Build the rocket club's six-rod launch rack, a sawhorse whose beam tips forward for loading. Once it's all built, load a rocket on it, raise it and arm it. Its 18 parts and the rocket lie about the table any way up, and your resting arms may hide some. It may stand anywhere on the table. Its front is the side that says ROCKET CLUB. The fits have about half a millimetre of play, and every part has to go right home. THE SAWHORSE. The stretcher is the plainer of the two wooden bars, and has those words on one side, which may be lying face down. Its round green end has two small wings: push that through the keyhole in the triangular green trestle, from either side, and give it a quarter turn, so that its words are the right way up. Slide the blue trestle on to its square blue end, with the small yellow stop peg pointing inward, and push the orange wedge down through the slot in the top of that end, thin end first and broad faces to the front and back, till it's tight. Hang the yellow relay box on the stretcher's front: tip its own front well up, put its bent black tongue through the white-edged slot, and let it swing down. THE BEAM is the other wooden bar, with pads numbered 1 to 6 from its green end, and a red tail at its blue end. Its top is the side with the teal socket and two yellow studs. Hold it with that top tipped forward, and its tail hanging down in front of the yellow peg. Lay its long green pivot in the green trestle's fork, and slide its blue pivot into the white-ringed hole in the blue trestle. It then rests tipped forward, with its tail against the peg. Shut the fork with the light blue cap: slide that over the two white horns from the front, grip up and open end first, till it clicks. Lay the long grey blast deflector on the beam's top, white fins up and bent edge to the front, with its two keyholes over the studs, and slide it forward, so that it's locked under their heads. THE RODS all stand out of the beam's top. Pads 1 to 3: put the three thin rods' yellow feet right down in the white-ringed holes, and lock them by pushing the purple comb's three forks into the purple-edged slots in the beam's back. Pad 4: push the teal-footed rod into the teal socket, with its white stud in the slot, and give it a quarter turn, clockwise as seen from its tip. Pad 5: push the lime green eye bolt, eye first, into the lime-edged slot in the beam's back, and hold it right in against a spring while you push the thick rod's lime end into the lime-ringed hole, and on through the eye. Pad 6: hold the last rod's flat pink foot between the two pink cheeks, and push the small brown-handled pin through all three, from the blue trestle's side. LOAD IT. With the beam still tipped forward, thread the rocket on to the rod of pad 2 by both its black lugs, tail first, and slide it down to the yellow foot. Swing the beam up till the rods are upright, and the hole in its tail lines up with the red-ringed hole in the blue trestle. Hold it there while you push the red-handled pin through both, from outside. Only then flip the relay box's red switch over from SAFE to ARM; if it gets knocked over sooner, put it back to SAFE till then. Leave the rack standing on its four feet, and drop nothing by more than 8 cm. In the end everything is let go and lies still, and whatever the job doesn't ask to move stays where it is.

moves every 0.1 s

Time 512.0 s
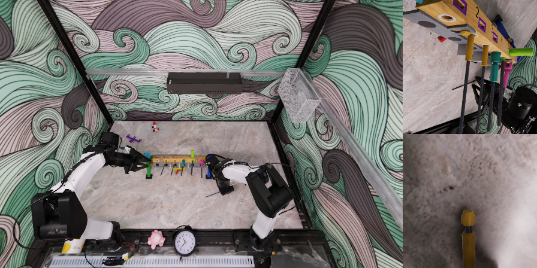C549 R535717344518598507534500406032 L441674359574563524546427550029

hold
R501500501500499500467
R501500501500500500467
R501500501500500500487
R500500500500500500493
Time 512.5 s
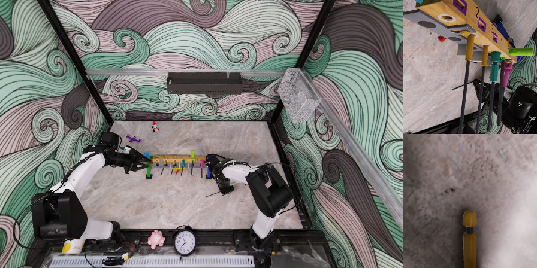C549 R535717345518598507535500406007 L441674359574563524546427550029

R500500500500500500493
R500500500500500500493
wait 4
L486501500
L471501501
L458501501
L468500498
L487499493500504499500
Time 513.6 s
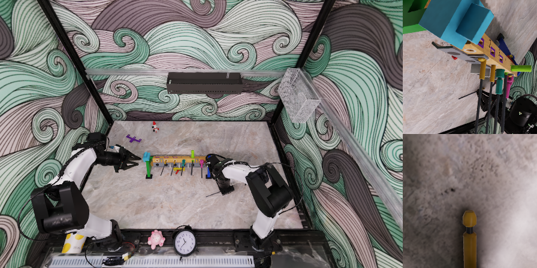C549 R535717345518598507535500406007 L428675362571564528545427552029

L501498491500505498500
L505497493499504498500
L505497495499503498500
L504497496499502498500
L504497497499502498500
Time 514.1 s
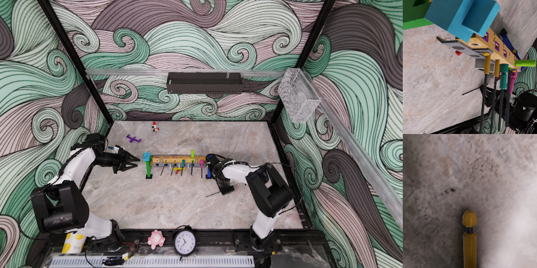C549 R535717345518598507535500406007 L428675360572564526546427550029

L503497498
L503498499
L502500499
hold
R500485500
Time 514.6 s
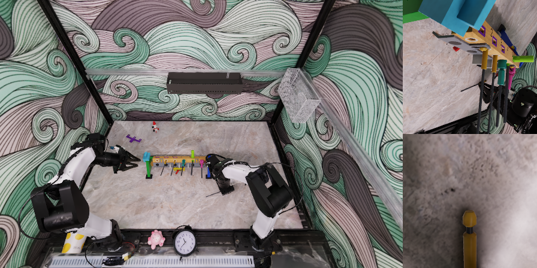C549 R535717345518598507535500406007 L429674360573563525546427550029

R500470500
R500469500
R495461509505494502493
R494459514507488503493
R492454520509483503493
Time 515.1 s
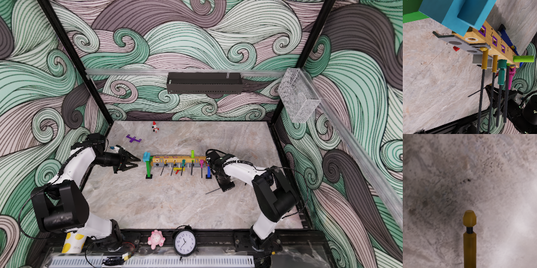C549 R534708347516598510540503409007 L429674360573563525546427550029

R491450524512480503493
R494462518510484502493
R495462516510483501493
R495459517511482500493
R496463516510486501493
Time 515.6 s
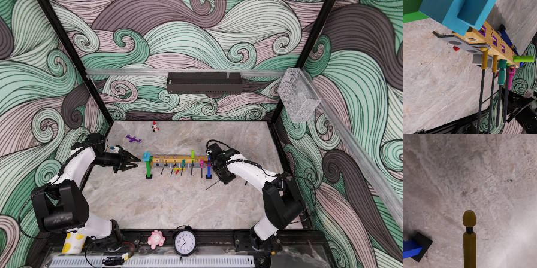C549 R531696353510597523558512420007 L429674360573563525546427550029

R495456517513485501493
R496453516514483500493
R497459514512486500493
R497454515514485500493
R497451514514483500493
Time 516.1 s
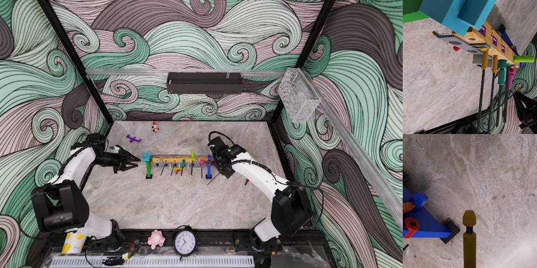C549 R530684357505594535572521434007 L429674360573563525546427550029

R498456512513486500493
R498450512515485499493
R499448511516484498493
R500454509514487498493
R498449508516486499493
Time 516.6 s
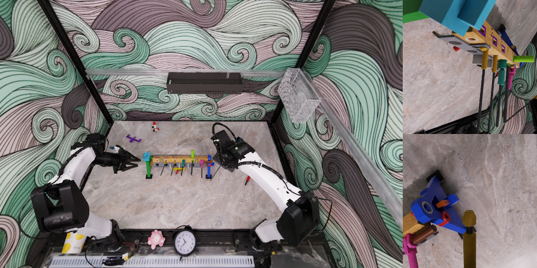C549 R529671360499588547583527451007 L429674360573563525546427550029

R496447507516485499493
R496456506514488499493
R488458508512488502493
R481462509510487504493
R467466513507487508493
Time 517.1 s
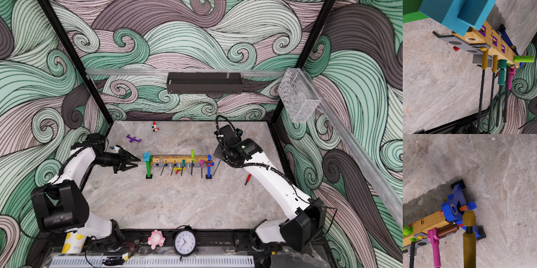C549 R527659363493583556589531466007 L429674360573563525546427550029

R456473515503486511493
R458484512500488510493
R456492509497490511493
R453493507496491513493
R447493509495491516493
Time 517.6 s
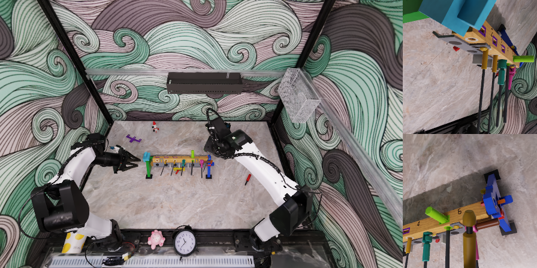C549 R514658368480584550590536475007 L429674360573563525546427550029

R459491506497493514493
R458493505496494514493
R453492505496494515493
R444493507494493517493
R456494505496495514493
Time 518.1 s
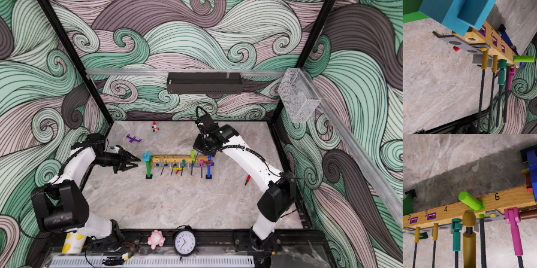C549 R500662370468586539587543476007 L429674360573563525546427550029

R456495503495495514493
R453493502495495515493
R445494504493494517493
R455494502495495514493
R456497500494495514493
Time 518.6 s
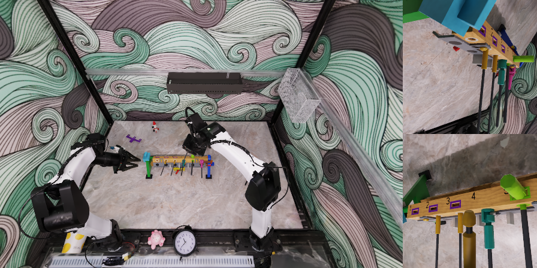C549 R487666371459587528584548475007 L429674360573563525546427550029

R453496499493494515493
R445497499492493516493
R455496499494495514493
R456498496493495514493
R455497494492495514493
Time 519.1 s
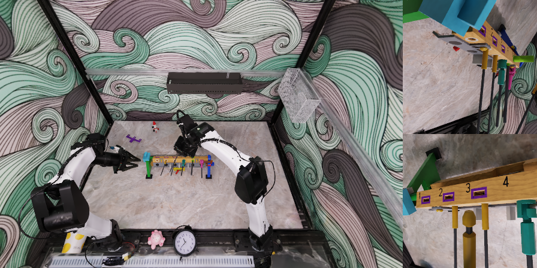C549 R474672370450585514581552473007 L429674360573563525546427550029

R447499495491494516493
R444504492489493516493
R445508489487492515493
R448506488487493515493
R452503487488493515493
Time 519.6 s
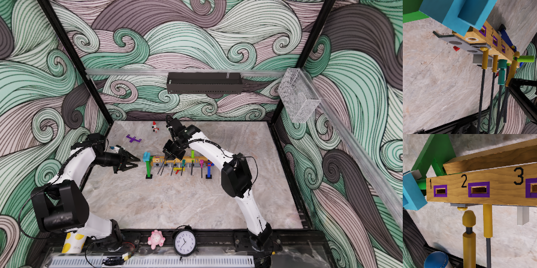C549 R458681368441581498577555469007 L429674360574563525546427550029

R459500486489494514493
R464496488491494513493
R468494490493495512493
R471493492494496511493
R476493492495496509493
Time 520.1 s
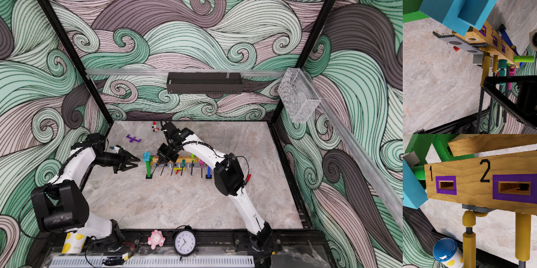C549 R449685365436576487575557466007 L429674360574563525546427550029

R480496492496497508493
R485497493497497507493
R488497494498498507493
R489500494499498507493
R490501494499498506493
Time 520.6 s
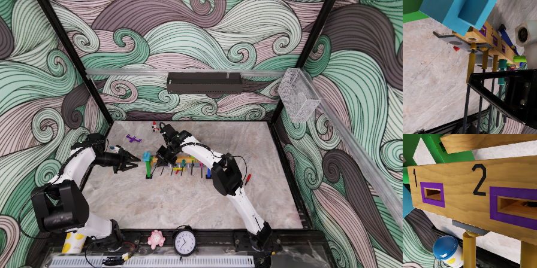C549 R447689364435574483574557464007 L429674360574563525546427550029

R490494495500498506493
R491491496500498505493
R492491496500498505493
R492491496500498505493
R492491496500498505493
R492491496500498505493
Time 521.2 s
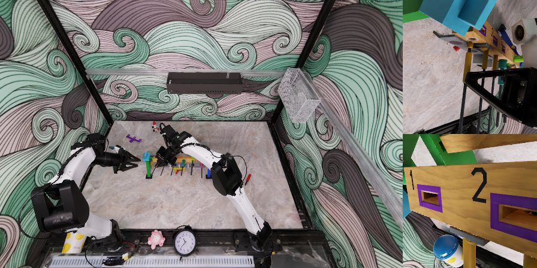C549 R447689364434573483573558465007 L429674360574563525546427550029

R493491496500499504493
R494492496500499504493
R496493498
R498493500
R499492501
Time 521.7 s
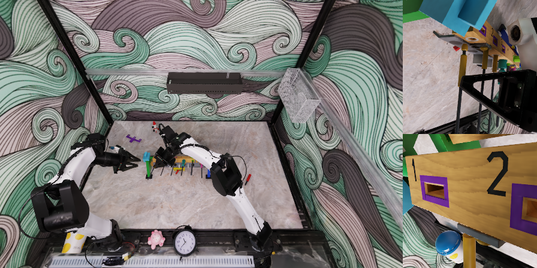C549 R445689363432571481572560465007 L429674360574563525546427550029

R500493501
R501493501
R501494501
R501494501
R501494501
R501496501
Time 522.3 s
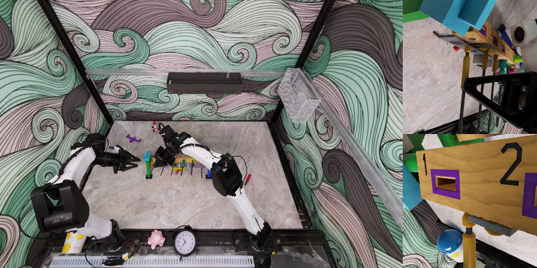C549 R445688363431570482571561465007 L429674360574563525546427550029

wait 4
R502501503
R503502505
R503502504
R503502504
R503502505
R502502504
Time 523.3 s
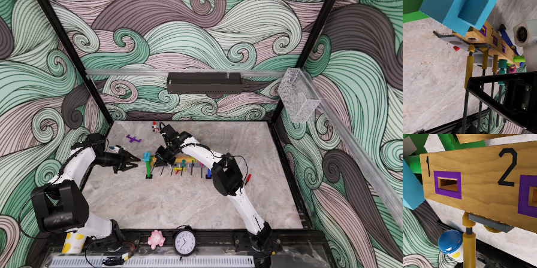C549 R445687363431570482571561465007 L429674360574563525546427550029

R501502503
R500503501
R500504501
R500504501
R500506501
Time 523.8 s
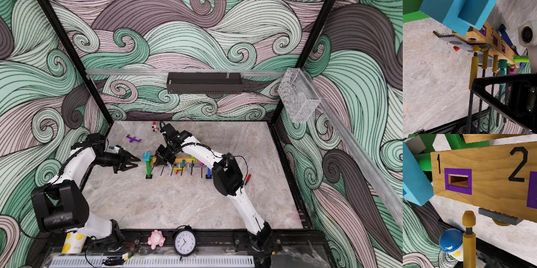C549 R446686364430570482571562466007 L429674360574563525546427550029

R501507501
R501508500
R500508500
R500508500
R500508500
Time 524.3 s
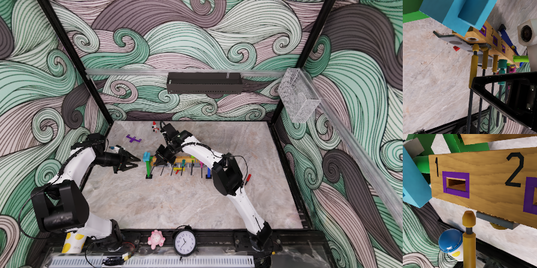C549 R446686364431570482571562466007 L429674360574563525546427550029

R500505500
R500502500
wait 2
R499498497499500501493
R497497494
R497496492499499500493
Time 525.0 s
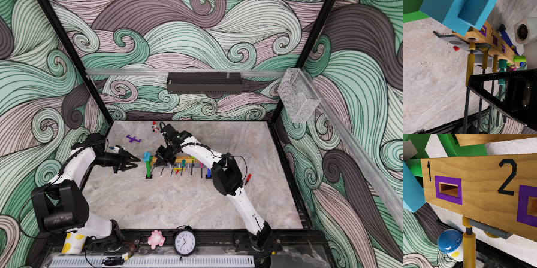C549 R446688364431570481571561466007 L429674360574563525546427550029

R498497494
R499497496
R499498499
R500498502
R500499503
